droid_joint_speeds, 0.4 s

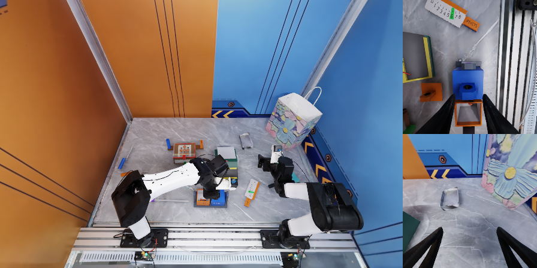R joints 1 86 20 42 2 0, 376 -307 95, 92 -3 -40, -3 -100 1, 92. L joints -56 96 71 -50 12 34, 172 -7 107, -2 -31 -95, -100 1 2, 46. Camera -124 54 879, 64 1 -76, 1 -100 0

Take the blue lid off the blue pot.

[0.00, 0.00, 0.00, 0.00, 0.00, 0.00, 0.00, -0.01, 0.03, -0.04, 0.08, -0.01, -0.01, 0.49]
